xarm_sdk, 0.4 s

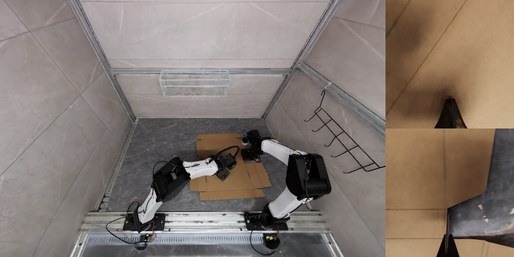R 338 -289 36, 15 1 -99, 5 -100 0, 1. L 248 -117 16, 21 -28 -94, -79 -62 1, 0. Camera -51 66 801, 65 -1 -76, 0 -100 0
right.set_servo_cartesian([337.7, -288.6, 36.2, 180.0, -8.4, 2.7])
right.set_gripper_position(7)
left.set_servo_cartesian([247.6, -117.2, 16.1, 179.7, -20.4, -51.7])
left.set_gripper_position(0)

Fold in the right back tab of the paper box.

right.set_servo_cartesian([339.6, -289.4, 37.2, 180.0, -8.9, 1.7])
right.set_gripper_position(0)
left.set_servo_cartesian([241.3, -104.2, -7.9, 180.2, -17.2, -51.7])
